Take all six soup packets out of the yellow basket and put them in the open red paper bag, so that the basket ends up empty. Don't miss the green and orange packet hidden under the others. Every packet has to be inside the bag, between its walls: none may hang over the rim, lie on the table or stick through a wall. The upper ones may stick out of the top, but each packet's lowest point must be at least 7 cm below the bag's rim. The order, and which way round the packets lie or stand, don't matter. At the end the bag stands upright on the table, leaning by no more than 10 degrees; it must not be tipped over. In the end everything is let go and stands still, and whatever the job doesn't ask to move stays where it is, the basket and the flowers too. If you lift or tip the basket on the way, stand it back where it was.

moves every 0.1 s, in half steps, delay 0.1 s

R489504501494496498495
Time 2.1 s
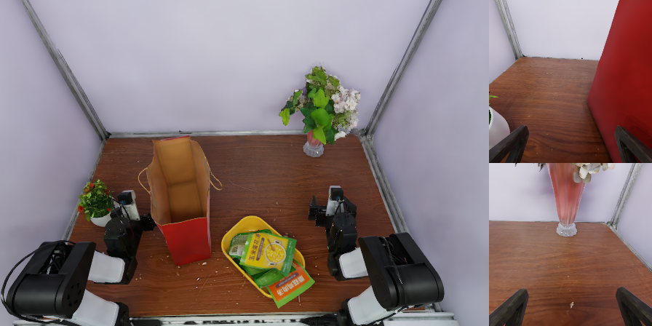C551 R569695371508522597599492493094 L416696367495524597600496506093

R477508502487492497495
R459512503477484494488
R444510506471478492490
R436516502462474490486
R437528495456474488490
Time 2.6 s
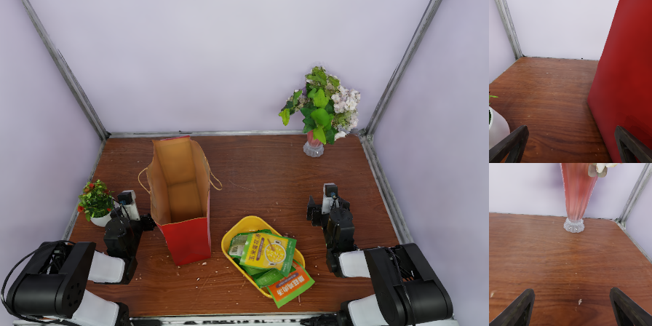C551 R563694372501531595599489502076 L416696367495524597600496506093

R439538487449474487486
R441538481449472487490
R442534476449472487486
R443528472449472487490
R443522469450472488486
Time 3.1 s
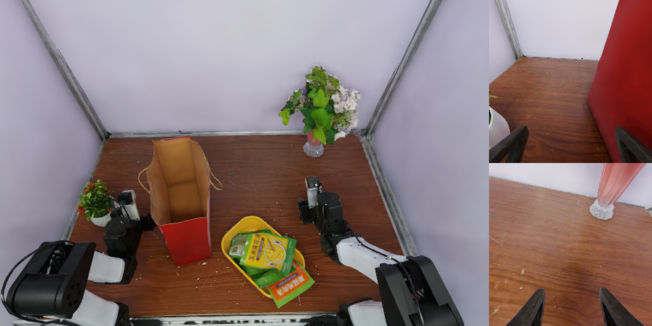C551 R551697371489555583597486522054 L416696367495524597600496506093

R444518468452474487490
R446518462452474487485
R446520459449474487490
R450524454447474486488
R451522453447472486493
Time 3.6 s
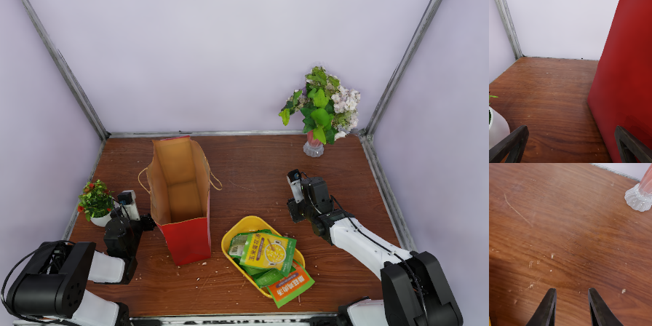C551 R539696368481574564591488540032 L416696367495524597600496506093

R452518451447472486500
R452516448447472486500
R453512447449472487500
R454512442449472487500
R458512440450474485500
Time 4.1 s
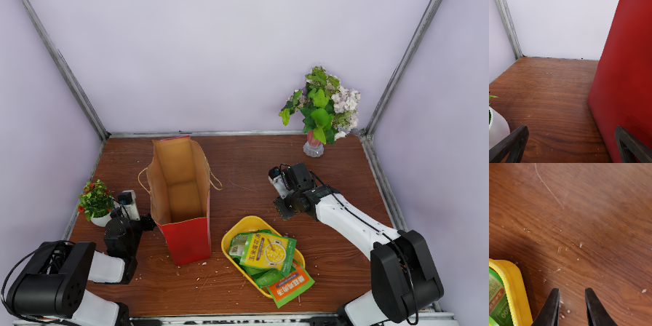C551 R529696363478589539582495557029 L416696367495524597600496506093

R463510444453476488500
R472508449460480489500
R481508454465484490500
R486506457469486490500
R485504462472488493500
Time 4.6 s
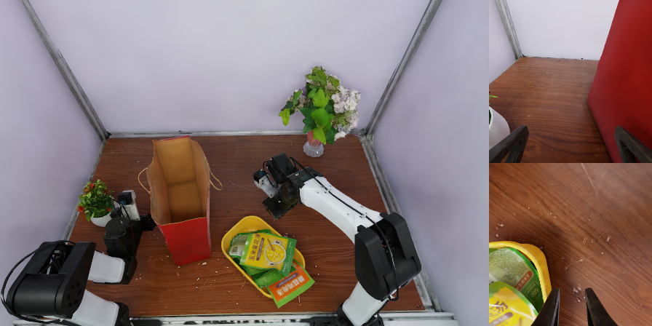C551 R522696358480596519575503566029 L416696367495524597600496506093

R486504466475488496500
R487504469477488494500
R485502470478488495500
R486502473480490496500
R490504474483492496500
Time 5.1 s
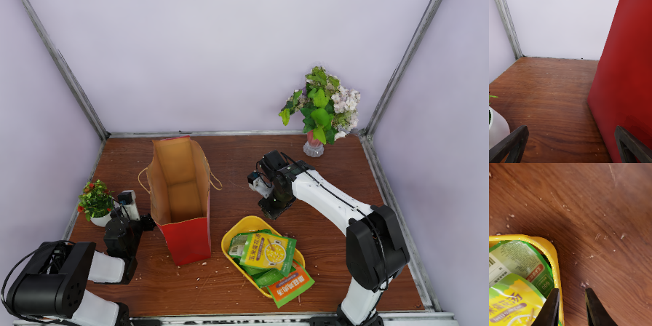C551 R519696356482598509572507569029 L416696367495524597600496506093

R496504479487494497500
R499504482490496497500
R498502483491496498500
R499502486491496498500
R499502486491496498500
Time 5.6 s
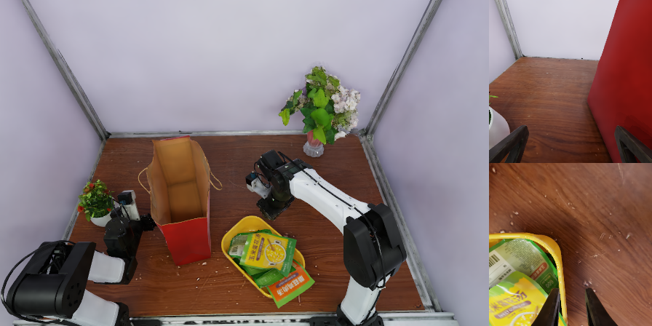C551 R519696355482598507571508570029 L416696367495524597600496506093

R497502487491496498500
R497502487491496498500
R497502487493496499500
R497502487493496499500
R497502487493496499500
R497504487491496498500
R497504487491496498500
R497502487493496499500
R497502487493496499500
R497502487493496499500
R497502487493498499500
R497502487493498499500
R498502490493498499500
R498502490493498499500
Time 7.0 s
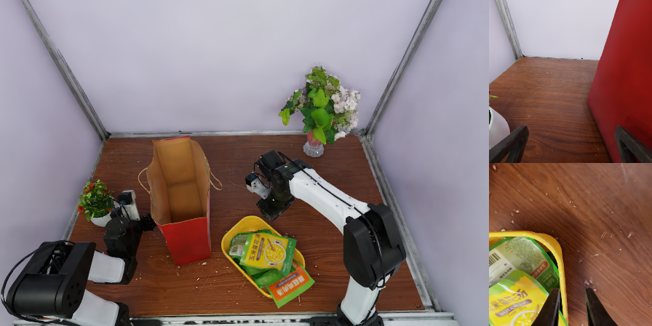C551 R519696354482598506571509570029 L416696367495524597600496506093

R498502490493498499500
R496502492494498498500
R498502493
R498502493
R501502493
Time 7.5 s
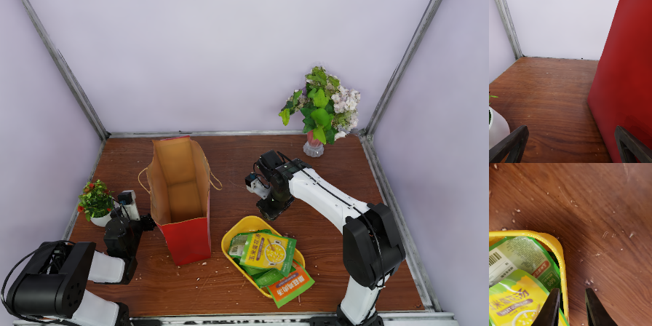C551 R518696354482598505571509570029 L416696367495524597600496506093

R499502494
R487526484496496499500
R473552476496494499500
R473568476494494498500
R480574484494498498500
R490560497
R493548502
R496528502
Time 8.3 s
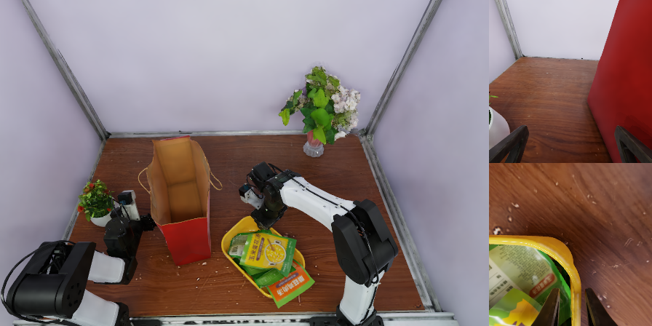C551 R515707351483598503568510573029 L416696367495524597600497506093

R497518503
R501514498496502499471
R504512495494502498471
R502512494494502498489
R503512493494502498493
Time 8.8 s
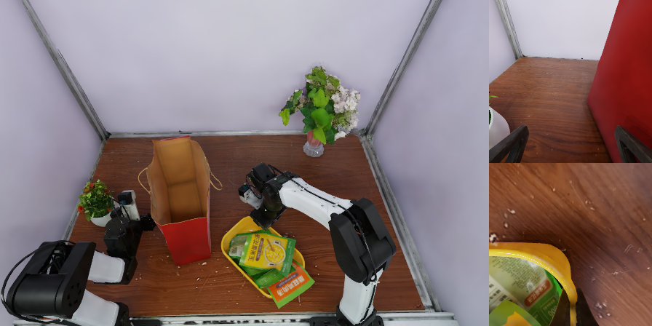C551 R514707353482598505568509573008 L416696367495524597600497506093

R503512493494502498493
R503512493494502498493
R509504495494506498493
R515498497494510498493
R525498494494520498493
R533496494496530499493
R546496491496542499493
R555496486496550499493
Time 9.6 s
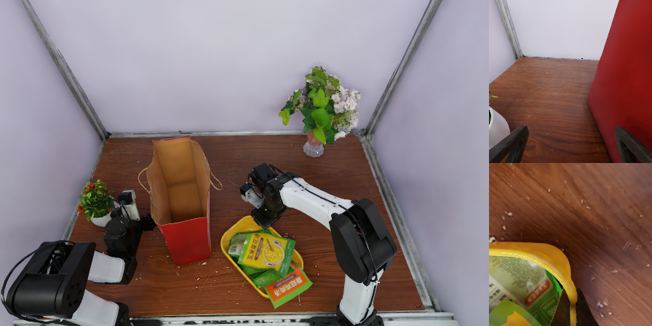C551 R516708353482598506574510566008 L416696367495524597600497506093

R555494480496554499493
R553494476497556497493
R550494473497556497493
R550494473497558497493
R549496471496558499493
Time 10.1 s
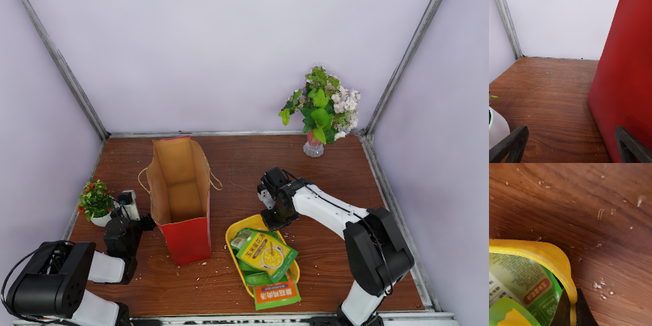C551 R524707350485598510591510541007 L416696367495524597600497506093

R547494471497558500493
R537494476497544500493
R532494477498540499493
R528494479498536499493
R527494476498536499493
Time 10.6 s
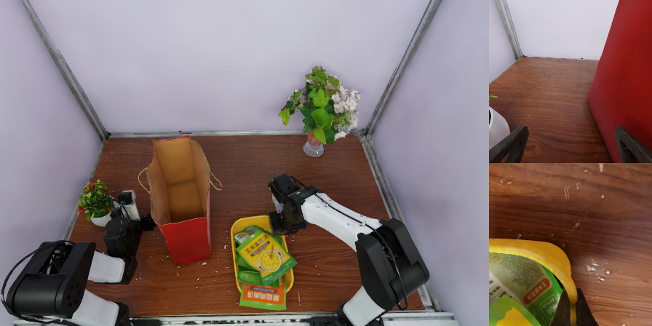C551 R529708346488598514598510517007 L416696367495524597600497506093

R526494477498530499493
R523494478498528499493
R520496478497528500493
R522494476498528499493
R518496478498526499493
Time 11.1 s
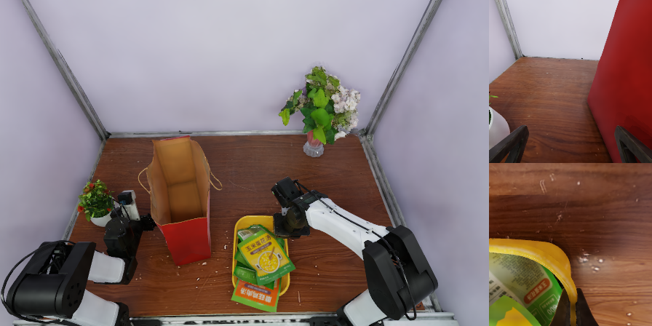C551 R532708344490598515600510501007 L416696367495524597600497506093

R515498481498524499493
R511498486498518499493
R510498488498514499493
R510498488498508499493
R510498488498506499493
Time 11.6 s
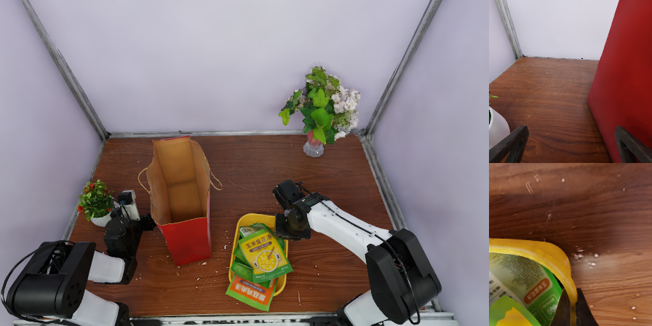C551 R533708343491598516599510493007 L416696367495524597600497506093

R510498488
R510498488
R510498488
R510498488
R510498488
R509498489
R506498492
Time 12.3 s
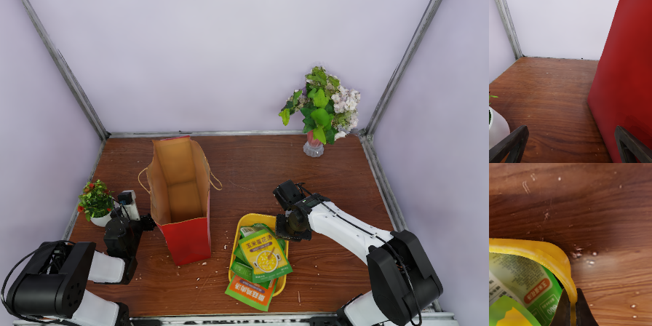C551 R534708342492598516599510491007 L416696367495524597600497506093

R504498495
R503498497
R503498497
R501498496
R501498496
R503498497
hold
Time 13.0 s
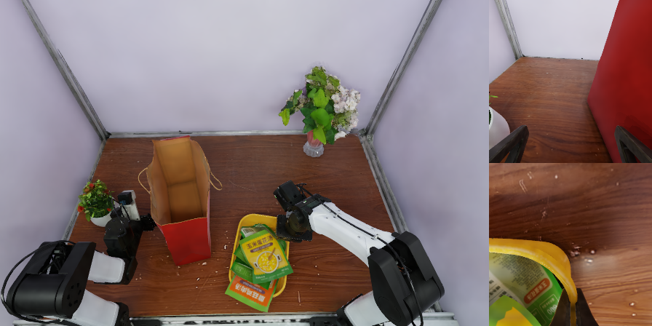C551 R534707342492598516599510490007 L416696367495524597600497506093

hold
R500498497500500500519 L488494480497504500494
R500498497500500500519 L476490457494508501494
R500492500500500500516 L474480433492516504486
R499490502 L484480421487522507490
R497486503 L500494418480530509494
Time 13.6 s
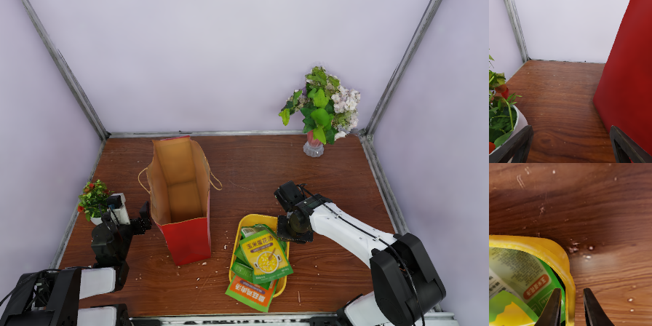C551 R535707340493599514599509490025 L410688359496520598600498505078

R497462503 L520498408472536516489
R497440503 L540506399464542522489
R511420506505498504500 L565498398462544528484
R526416503 L575488401462544531489
R553440504 L573502410463540527484
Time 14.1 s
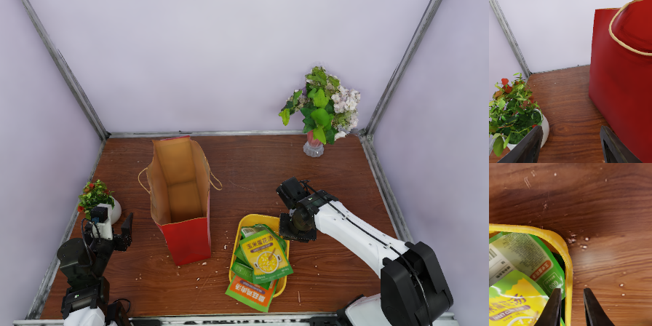C551 R537697339491598515599511489025 L413674343508522597598518487057

R575464512 L565516416466534524489
R584482517500494497500 L560516423471532520494
R554488516501490498500 L545512444479524514500
R551486520503488500500 L543500450486524514489
R558484524504488501500 L544494448491524518489
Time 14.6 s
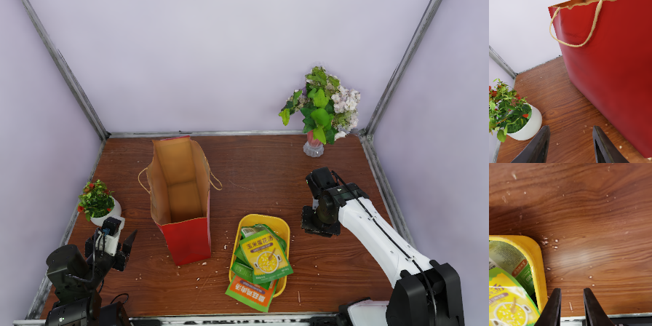C551 R551693340493599514599509486025 L421674331519538591591528469042

R574482529504490501500 L548482444494528521494
R555482527507490501500 L535480456497520516500
R550480527507486501500 L526488462497518516493
R557482528507486501500 L527494463496520517493
R573480533507488501500 L533488460498524519500
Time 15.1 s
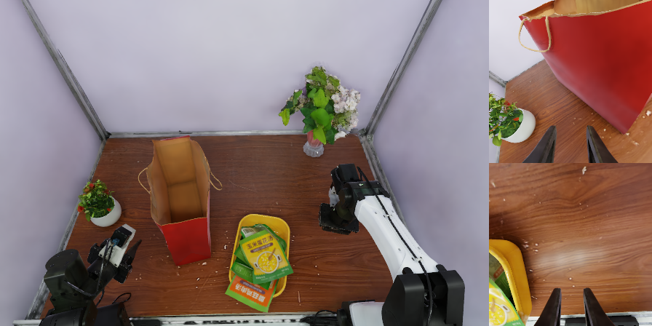C551 R565691342492599513598510486025 L428672324528543586582535456030

R557486531506490499500 L526484467500520516500
R544492525503486500500 L526484465502522517500
R539498519502486501500 L531488461502528520500
R526498519503488503500 L542486454504538521500
R518498519504492501500 L543488453505542522500
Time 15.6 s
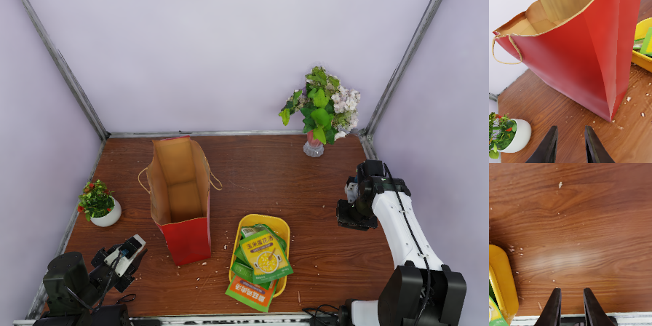C551 R576690343492599514599510486025 L437670317541547578566543439030

R504496521504490501500 L535492456507540523500
R501496521504492501500 L534494458507540523500
R499496520504494501500 L536496462508542522500
R499496520504494501500 L535496466506542521500
R499498520504494501500 L534500476506538521500
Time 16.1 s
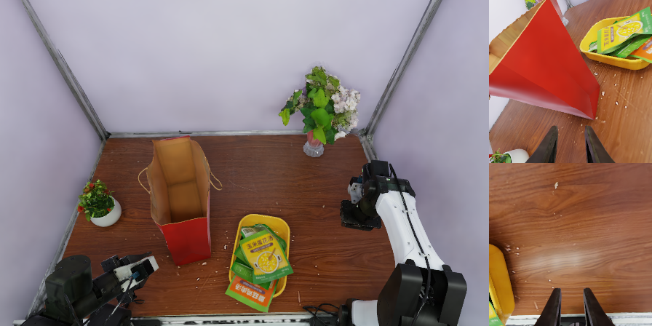C551 R577690343492599514599510488025 L446670309558551564538553424030

R501498521503496500500 L536500480506538521500
R499498520 L544500487509540520500
R501498521 L544496500513536518500
R502496520 L552492509517534517500
R502496520 L562492512517538517500
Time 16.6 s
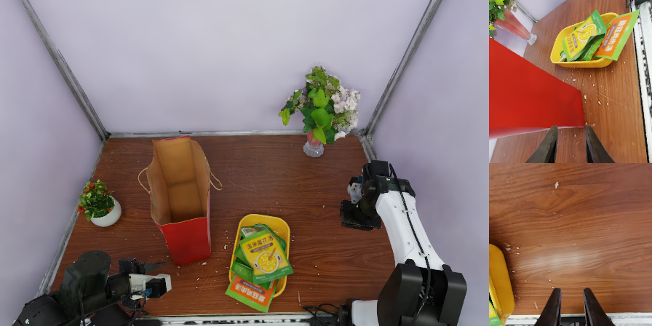C551 R577690343492599514599510488025 L455674305566560546506557418030

R502496520 L572494512520538516500
R504498521 L577494516520538516500
R502496523 L584494517524538514500
R502498520 L589492518524538512500
R502498517 L595488523525538510500
